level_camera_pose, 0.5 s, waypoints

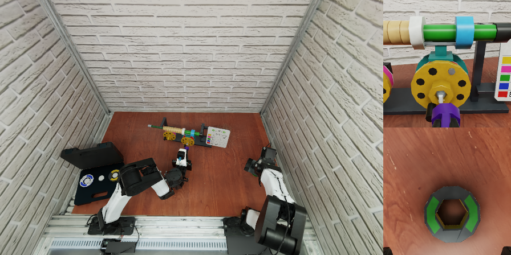R 353 809 362, 23 88 41, 87 0 -49, 92. L -31 769 450, 22 -3 98, 98 -1 -22, 7. Camera 881, 0 78 63, 100 0 0
R588702341523588541587500451092 L492692363522497598598499478007

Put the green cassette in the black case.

R588702341523588541587500451093 L492694365521497598598500478000
